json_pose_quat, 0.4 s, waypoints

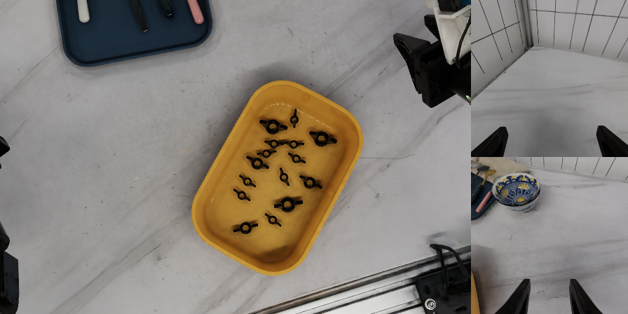R 334 -275 122, 78 19 -59, 24 -97 1, 43. L 395 349 99, 89 33 -32, 35 -94 3, 92. Camera 156 8 772, 14 -3 -99, -29 -96 -1
{"right": {"position": [0.334, -0.275, 0.122], "rotation": [0.051, -0.886, -0.109, -0.448], "gripper": 0.043}, "left": {"position": [0.395, 0.349, 0.099], "rotation": [0.093, -0.798, -0.154, -0.575], "gripper": 0.092}}

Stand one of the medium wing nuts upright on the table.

{"right": {"position": [0.247, -0.157, 0.121], "rotation": [0.112, -0.862, -0.442, -0.224], "gripper": 0.020}}
